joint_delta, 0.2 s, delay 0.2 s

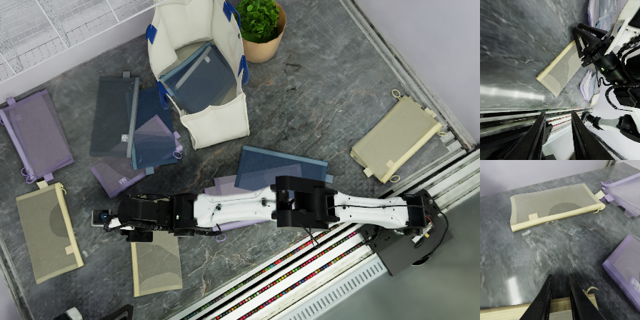R joints 60 153 124 -11 -2 -2, 339 290 21, 37 68 -64, 88 -48 0, 26. L joints 65 72 40 -82 38 38, 135 347 108, 41 -55 -73, 42 -60 69, 36. Camera 102 87 1010, 22 -13 -97, -51 -86 0

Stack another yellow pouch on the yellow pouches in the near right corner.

R503517495523494496501 L502506497487509501501
